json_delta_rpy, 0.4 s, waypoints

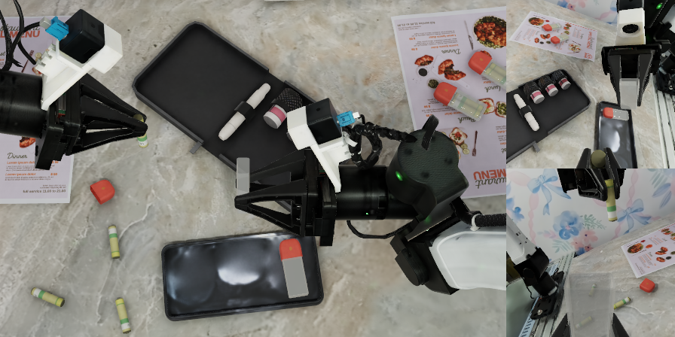R 234 -2 178, 0 100 -1, 90 -1 -44, 25. L 287 116 242, 3 -89 -45, -95 -16 26, 9. Camera 3 -4 850, 36 0 -93, 0 -100 0

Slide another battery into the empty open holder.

{"right": {"position": {"x": 0.1, "y": 0.1, "z": 0.1}, "rotation": {"roll": -0.1, "pitch": 0.1, "yaw": 0.0}, "grip": 0.00}, "left": {"position": {"x": 6.8, "y": -76.4, "z": 51.4}, "rotation": {"roll": 3.1, "pitch": 11.2, "yaw": -10.8}, "grip": 0.00}}
